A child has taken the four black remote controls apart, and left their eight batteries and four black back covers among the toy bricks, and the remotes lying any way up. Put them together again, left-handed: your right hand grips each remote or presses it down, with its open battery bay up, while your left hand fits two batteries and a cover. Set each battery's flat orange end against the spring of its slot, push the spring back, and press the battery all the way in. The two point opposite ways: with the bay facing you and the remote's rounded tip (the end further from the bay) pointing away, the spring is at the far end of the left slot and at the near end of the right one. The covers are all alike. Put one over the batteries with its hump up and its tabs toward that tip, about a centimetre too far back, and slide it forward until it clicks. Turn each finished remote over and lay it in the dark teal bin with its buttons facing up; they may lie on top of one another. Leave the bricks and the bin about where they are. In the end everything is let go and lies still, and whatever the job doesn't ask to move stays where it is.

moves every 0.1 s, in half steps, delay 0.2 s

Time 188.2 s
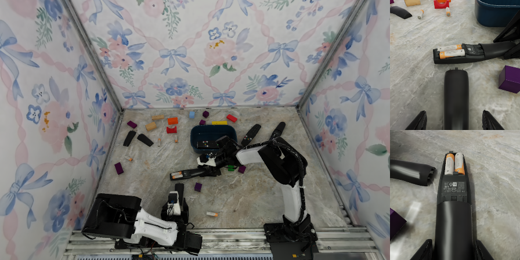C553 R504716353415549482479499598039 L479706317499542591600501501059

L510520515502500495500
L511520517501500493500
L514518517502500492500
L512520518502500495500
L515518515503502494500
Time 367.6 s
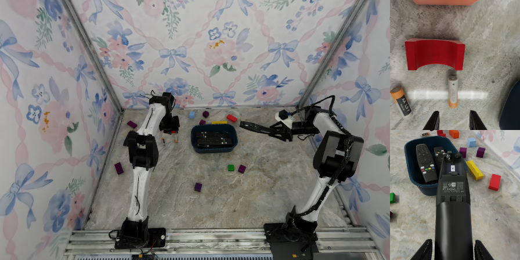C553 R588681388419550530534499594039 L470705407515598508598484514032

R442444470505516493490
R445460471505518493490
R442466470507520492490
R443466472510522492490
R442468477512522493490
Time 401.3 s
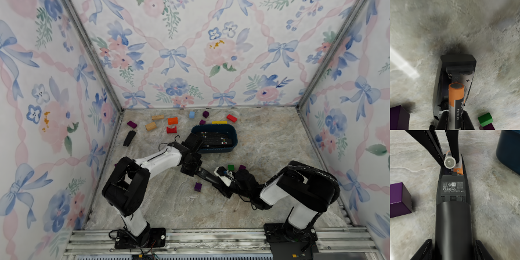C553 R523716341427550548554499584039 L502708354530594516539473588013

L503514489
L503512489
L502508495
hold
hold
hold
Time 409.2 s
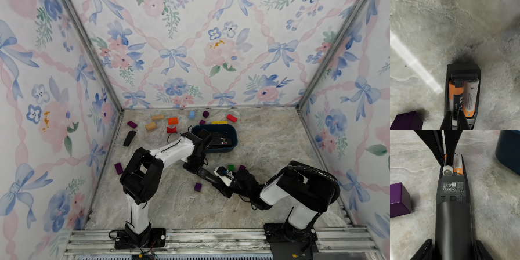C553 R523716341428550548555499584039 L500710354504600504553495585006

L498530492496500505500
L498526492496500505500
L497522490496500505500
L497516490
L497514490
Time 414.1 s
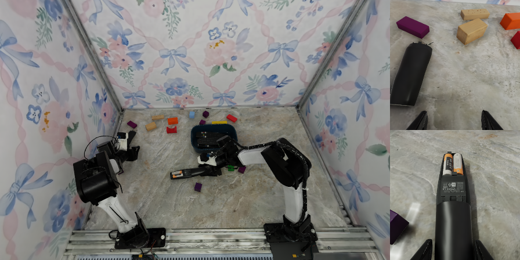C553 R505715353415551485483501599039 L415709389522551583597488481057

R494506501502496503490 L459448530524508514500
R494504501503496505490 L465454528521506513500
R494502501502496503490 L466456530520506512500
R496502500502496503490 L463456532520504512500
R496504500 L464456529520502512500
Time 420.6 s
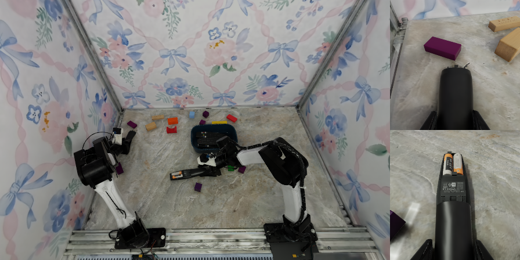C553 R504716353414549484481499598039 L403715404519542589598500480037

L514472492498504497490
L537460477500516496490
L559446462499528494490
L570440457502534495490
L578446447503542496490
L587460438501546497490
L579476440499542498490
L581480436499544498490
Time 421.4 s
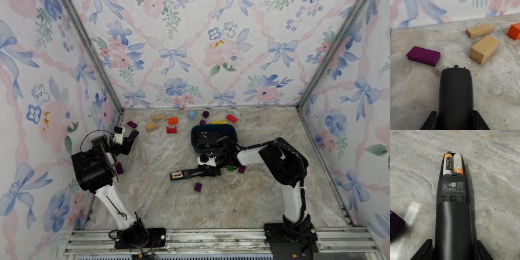C553 R504716353414549484481499598039 L411708398533542585594497465037

L586478432500546500490
L576478439502540499490
L580476435502542499490
L585478430502544499490
L574480436499538498490
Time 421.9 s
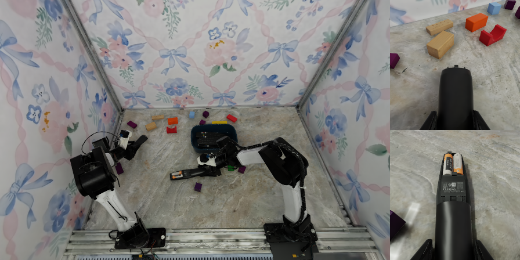C553 R504716353414549484481499598039 L422707390548544576585498448037

L580480430498542497490
L584480426498544497490
L573478434500538496490
L577474432501540497490
L579470428501542497490
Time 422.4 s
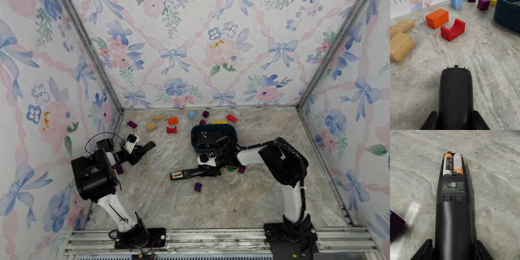C553 R504716353414549484481499598039 L433706381562546563572498431037

L571470438502538495490
L574468436502540495490
L577466432502542495490
L568466437502536495490
L573462434502538495490
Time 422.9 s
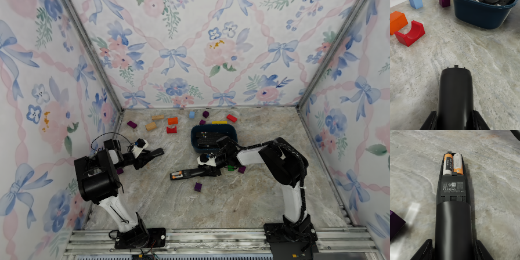C553 R504716353414549484481499598039 L444706372573549547555499416037

L574462431502538495490
L570462436502534495490
L576464430501532493490
L577466428501526493490
L580472421499524494490
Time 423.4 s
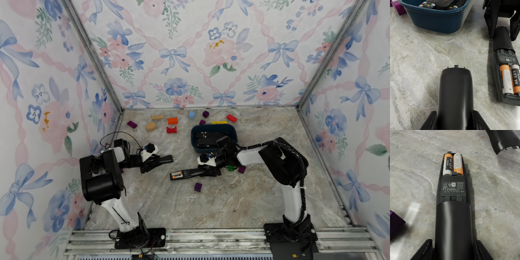C553 R504716353414549484481499598039 L458704362581551529533501405037

L579480420496518493490
L570486429496512493490
L547490449496506493490
L532496466496502493490
L521502477496498493490
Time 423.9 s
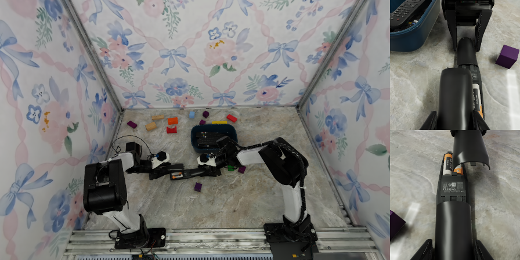C553 R504716353414549484481499598039 L472703350585550518519502402037

L519506476494498494490
L517502477494500494490
L512500484497500495490
L507504484497500495490
L505510481495500496490
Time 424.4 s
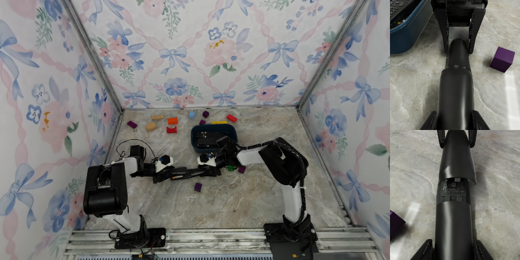C553 R504716353414549484481499598039 L474705349585550519520502402037

L505512481494500494490
L505518481493500495490
L505520481491500496490
L505518481491500496490
L506518483490500499490
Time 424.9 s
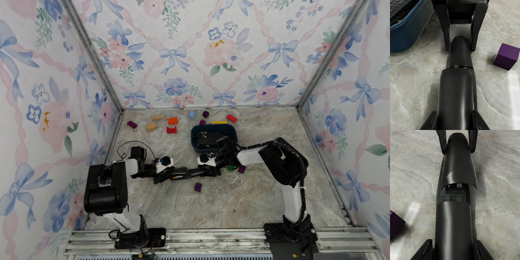C553 R504716353414549484481499598039 L475707349585549520521504402037

L505520484490500499490
L506522485489500501490
L501522486490500503490
L499520487493500504490
L498518488494500506490
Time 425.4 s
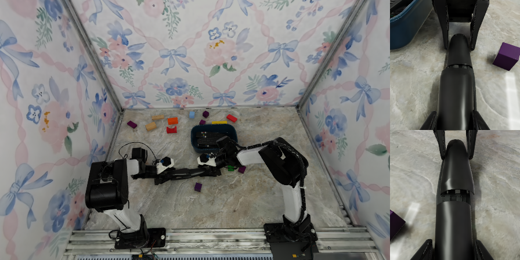C553 R504716353414549484481499598039 L475709349586548518521500402037

L498516488497500506490
L498514488497500506490
L496514489497500506490
L497512490497500506490
L496510493
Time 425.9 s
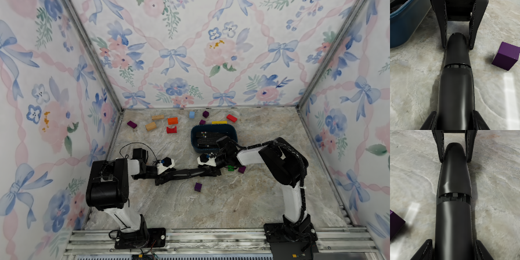C553 R504716353414549484481499598039 L476710348586548518521499402037

L498508492
L496508493
L496508493
L497508495
L497508495
L497508495
L497508495
L497506495
L497506495
L497506495
L497506495
L497506495
L497506495
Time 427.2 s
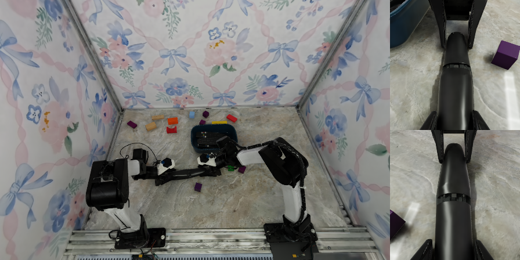C553 R504716353414549484481499598039 L476711348586549518520500402037

L498516492492498507490
L496526489491494512490
R499498498 L503522489490496510490
L508520489490498510490
R494498494499496503490 L516514491491502505490
R490496490 L520508491493504499490
R473490467499486507490 L541494479493512488490
R455484445498476513490 L564484467492522477490
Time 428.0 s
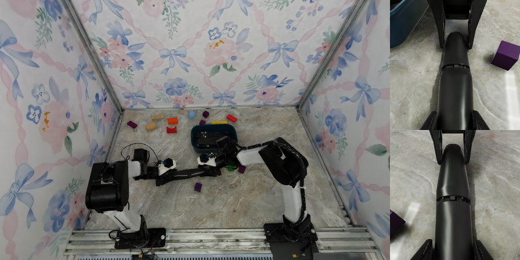C553 R504716353414549484481499598039 L477711348585550518521501402037

R441478423497468515490 L584472453493530467490
R424472400496458521490 L597458437491538455490
R426472404496460521490 L592460440492538456490
R430472406496460521490 L590460441492538456490
R445478430497470515490 L570472454493528467490
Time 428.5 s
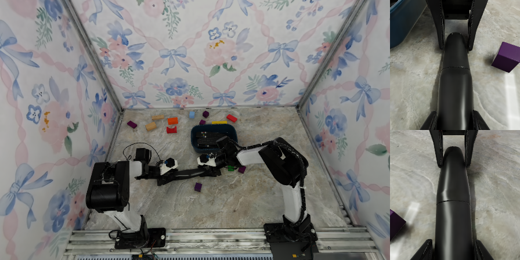C553 R504716353415550484481498598039 L478711348584551517520500402037

R457482448498478513490 L554484465494520476490
R460484453497480511490 L549486468495518478490
R469488465499484510490 L537494475493512483490
R476490474499488507490 L528500480493508488490
R482492480498492505490 L521502484493506492490
R488494486498494505490 L514506488494504494490
R491494491499496503490 L510508490494502497490
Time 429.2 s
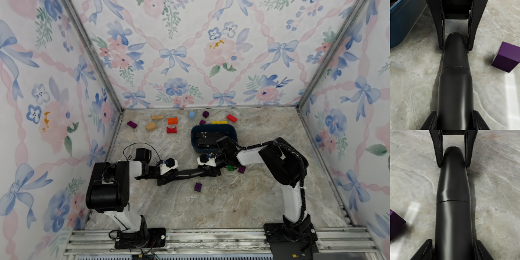C553 R504716353415550484481499598039 L478711348584551518520500402037

R492496493 L507510492494500497490
R495496496499498503490 L503512494495498498490
R497498499 L498514497494496501490
R501498502498500501490 L492516498493496504490
R502498503 L488518500494494506490
L490518499494494506490
L492518498493496504490
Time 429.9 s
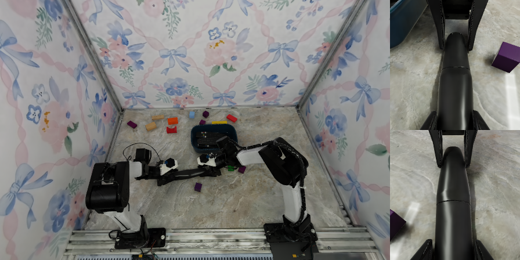C553 R504716353415550484481499598039 L478711348584551518521501402037

L492518498493496504490
L492518498493496504490
L492518498493496504490
L492518498493496504490
L492518498493496504490
L492518498493496504490
L492518498493496504490
L492518498494496506490
L492518498494496506490
L492518498494496506490
L492518498494496506490
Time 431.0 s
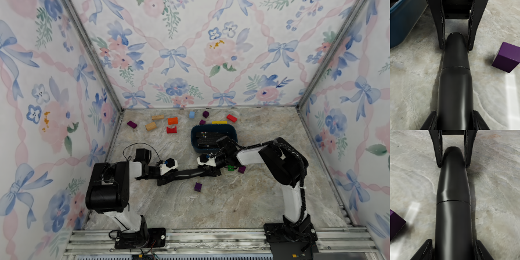C553 R504716353415550484481499598039 L478711348584551518521500402037

R500500500500500500520 L492518498494496506490
R500500500500500500520 L492518498494496506490
R500500500500500500518 L492518498494496506490
R497502506506502499500 L492518498493496504490
R498504508508502498500 L492518498493496504490
R498504508508502498500 L492518498493496504490
R504490511508504498500 L492518498493496504490
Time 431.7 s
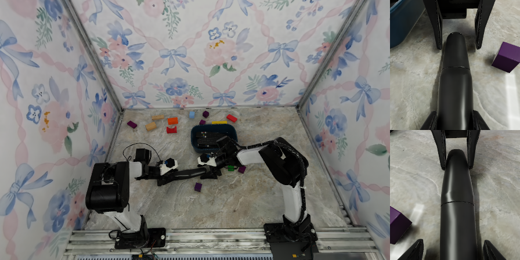C553 R504716351414548481480502598058 L478711348584551518521501402037

R509476511508504498500 L492518498493496504490
R513446516504512500500 L492506498491496505490
R515416519502522503500 L493494495490496506490
R512422518505520504500 L493494495490496506490
R510420515497530504506 L494462497490496503490
R510426513489540504506 L497430499493496499490
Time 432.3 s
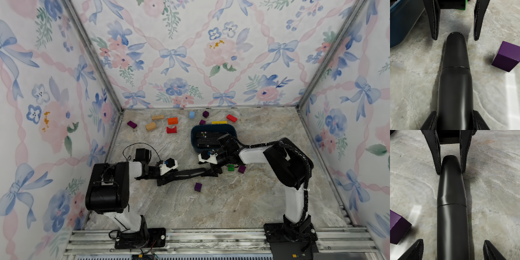C553 R505709354413548486485501599058 L478711347583553518521501402037

R511416512483548507506 L500412504495486491490
R506398519485554510500 L510398513502476478490
R499388523487554514505 L519394522507466464490
R496394521484554513500 L524396526510462456490
R500428516487542510500 L526406531511472457490
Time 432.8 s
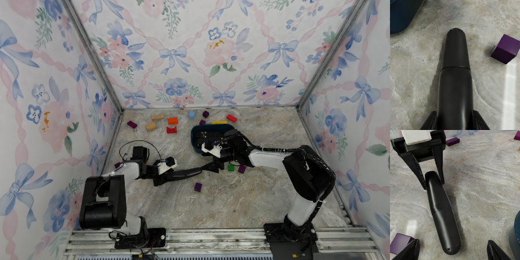C553 R507694356411544504509508599067 L474707345573564523530499405037

R500432516487542510500 L527400540514472456490
R501426518487544510500 L529394543518470454490
R501434513490536508500 L529400536520478457490
R498418517492540511507 L533390539523478455490
R497406524491544512507 L535386542525476454490
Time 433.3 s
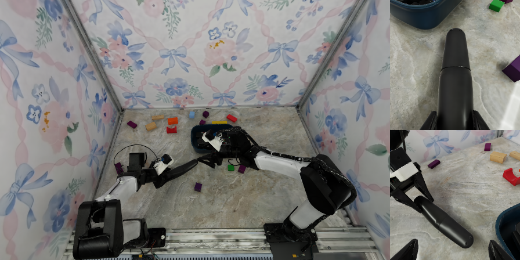C553 R506680358412541522532518593069 L472703347567561542556495417037

R497420520492538511500 L535392533524486457490
R497408523493540513500 L537386537526484456490
R497406527491544512500 L537382541526482456490
R497422523494538510500 L541390532525490459490
R492420534493542513505 L538386536529488457490
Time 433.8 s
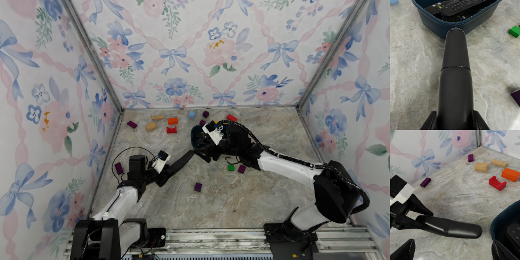C553 R503667362417540539551527582076 L472698350559554560575491434037

R487426546492548514505 L537384541529482457490
R491438542494540510500 L539390533529492461490
R482482549494542510500 L535382542531486462490
R480534555490546510500 L532380549533480461490
R480544550490540508500 L531384544532486464490
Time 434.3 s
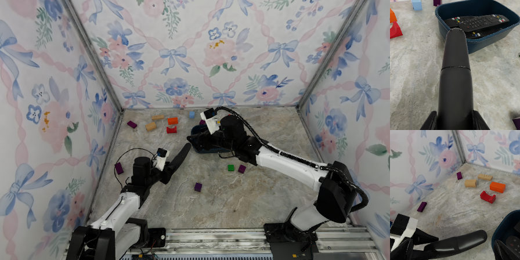C553 R499654367423535554564535569080 L472694354550549571585485450037

R478544542494532510500 L536382549532492464490
R479530537502528515500 L537378557532494464490
R474528535504524519500 L542374564532496464490
R480520525504518516500 L546370554535504464490
R491510517504514511500 L545368544539512467490
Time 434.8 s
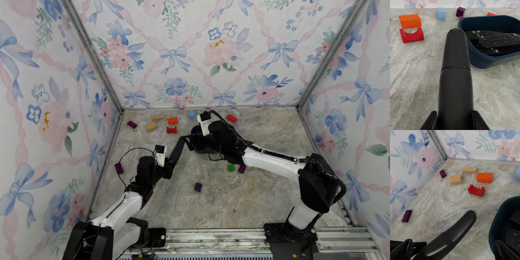C553 R494668374433540562574541553080 L471693360537548580593482467037

R490514515505510509500 L545376532518500433490
R482522517505506509500 L549384526503492407490
R478534514503504505500 L550386525499492400490
R486526508473520533500 L550386525489484382490
R493502504445538565500 L551388522480478365490
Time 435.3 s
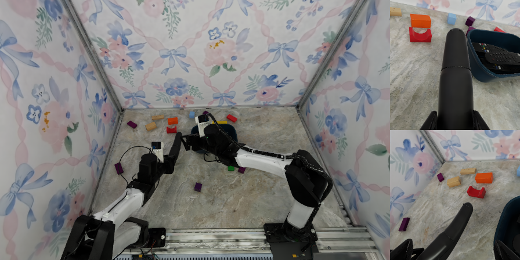C553 R492674376434539564575544550080 L471691362534546582592465482037

R494484501422552589500 L550388520471470349490
R496486500408560602500 L550390520466466340490
R497490499399562607500 L550390520464466337490
R500492500396564608500 L550390520464464332490
R497498504424548581500 L552386533483482370490
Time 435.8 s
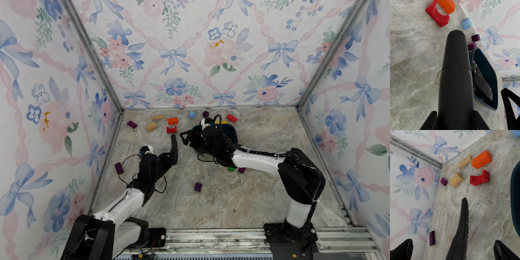C553 R490676377434540564552585501080 L470691363534545583541414531037

R495504507455532550500 L554384543501500408490
R491508509481518527500 L552382549517516440490
R491508509492510514500 L554374548528524455490
R491500509500508509500 L552374540531526462490
R490492508504504507500 L548384533533526468490
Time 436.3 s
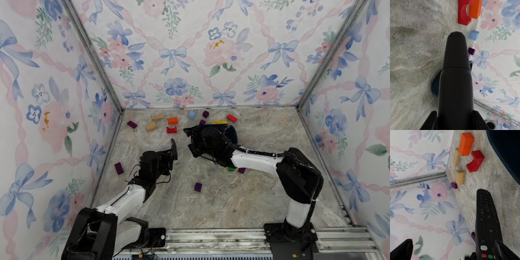C553 R489677378435541564521591463080 L470691366534546582495414550037

R489486509507502508500 L541394525532526471490
R488486507507502508500 L536400523533526473490
R486486508508500507500 L533400523533524473490
R486484508507502505500 L539400522534526474490
R488480507507502505500 L544400517532526475490
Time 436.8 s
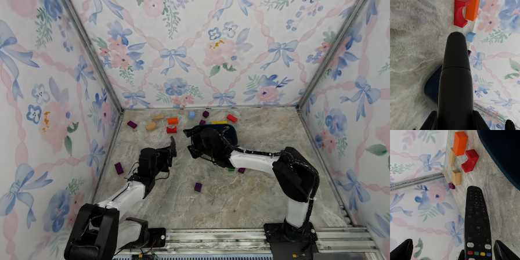C553 R489680378435542563519590460080 L469690369535545582491414550037

R490478508507502505500 L547402515532528475490
R493480504507502505500 L547402515532528475490
R493482504507502505500 L547402515532528475490
R494484506507502505500 L545402516533526477490
R496484505506502503500 L544408514530526479490
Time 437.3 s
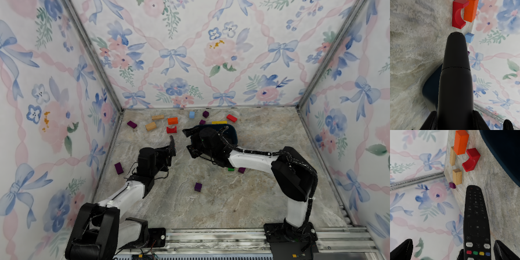C553 R488680378434541563518590461080 L469689369535544583490414550037

R497488504505502502500 L541416512526524481490
R497492504 L537434505522522486490
R499496503 L530456497517518489490
L524474494510514492490
L517484493506510494490
